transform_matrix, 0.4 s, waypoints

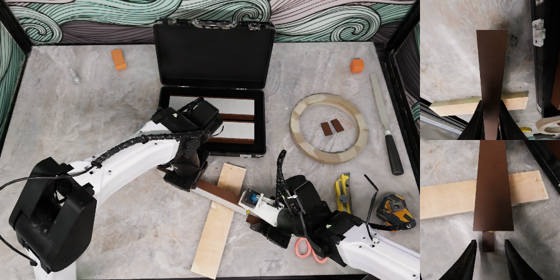R 195 -112 26, 27 52 -81, 90 -43 2, 44. L 277 48 67, -4 -10 -99, 89 -45 1, 22. Camera -1 7 840, 45 0 -89, 0 -100 0
right matrix: 0.339 0.903 0.266 0.195 0.740 -0.430 0.517 -0.112 0.581 0.021 -0.814 0.026; gripper: 0.044
left matrix: 0.451 0.891 -0.042 0.277 0.886 -0.453 -0.100 0.048 -0.108 0.008 -0.994 0.067; gripper: 0.022

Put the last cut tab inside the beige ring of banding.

right matrix: 0.334 0.907 0.256 0.190 0.748 -0.421 0.513 -0.115 0.573 0.020 -0.819 0.015
left matrix: 0.451 0.892 -0.037 0.277 0.888 -0.452 -0.081 0.050 -0.089 0.004 -0.996 0.063; gripper: 0.000
